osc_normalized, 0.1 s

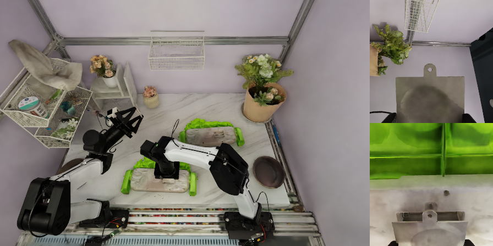R 165 39 70, -6 -1 -100, -2 -100 1, 53. L 335 161 309, 67 -69 27, -10 27 96, 53. Camera -139 -46 894, 59 2 -81, 2 -100 -1

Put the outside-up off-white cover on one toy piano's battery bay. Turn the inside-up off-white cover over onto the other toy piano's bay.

[-0.001, -0.003, -0.010, 0.000, 0.000, 0.000, 0.17, 0.000, 0.000, 0.000, 0.000, 0.000, 0.000, 0.17]
